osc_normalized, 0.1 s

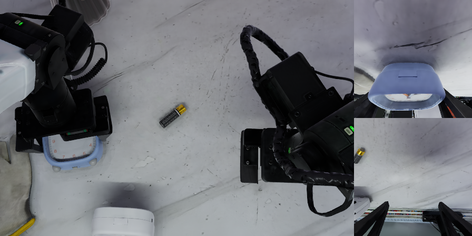R 220 -151 110, 1 1 -100, 0 -100 -1, 94. L 248 172 28, -33 -8 -94, 23 -97 0, 94. Camera 154 0 753, 19 1 -98, 4 -100 0

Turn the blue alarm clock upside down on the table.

[0.051, -0.033, -0.013, -0.012, 0.014, 0.027, -1.00, 0.000, 0.000, 0.000, 0.000, 0.000, 0.000, -0.65]
